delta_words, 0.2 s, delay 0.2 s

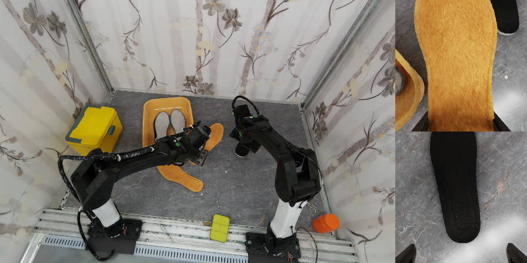R 234 799 495, 20 94 29, 77 4 -64, 93. L 26 771 420, 37 83 42, 81 -7 -58, 58. Camera 892, 2 82 57, 100 -2 0

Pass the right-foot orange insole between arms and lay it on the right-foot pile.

R right 9 down 23 away 11 tipaway 8 ccw 7 tipright 9 close 3 L left 91 up 4 away 103 tipnear 1 ccw 34 tipleft 1 close 19
